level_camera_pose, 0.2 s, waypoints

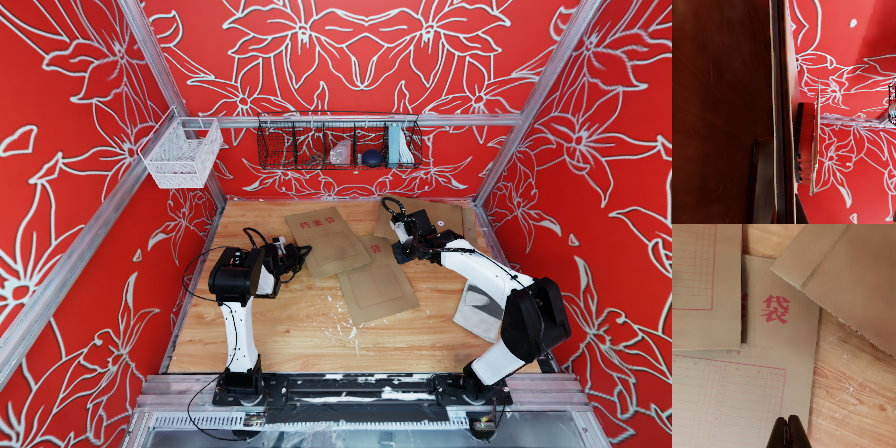R 204 744 510, -19 84 50, 92 -2 39, 0. L -109 828 580, 67 21 71, 16 -98 14, 3. Camera 881, -1 76 65, 100 1 0
R551686378481584550592498539000 L473707395567521571516402514003

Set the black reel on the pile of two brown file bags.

R550680378476580555592500540000 L472704395567517572516402508000
